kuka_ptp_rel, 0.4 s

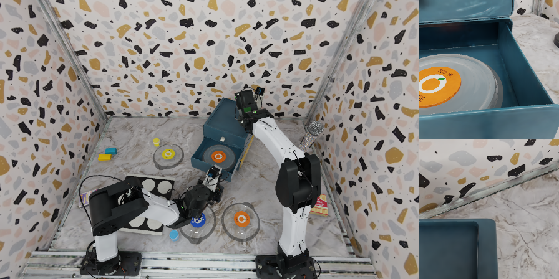R joints 19 114 105 -36 34 28, 530 -224 235, 74 -35 -58, -42 -91 1, 14. L joints -64 108 42 54 -30 -6, 294 -76 119, 84 -51 -19, -52 -86 0, 0. Camera -139 -43 866, 64 1 -77, 2 -100 0

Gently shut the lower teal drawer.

R: PTP_REL {A1 -0.05, A2 0.10, A3 0.13, A4 -0.01, A5 -0.04, A6 -0.05}
R: GRIP(0.0)
L: PTP_REL {A1 5.15, A2 8.66, A3 11.88, A4 -1.49, A5 5.53, A6 1.73}
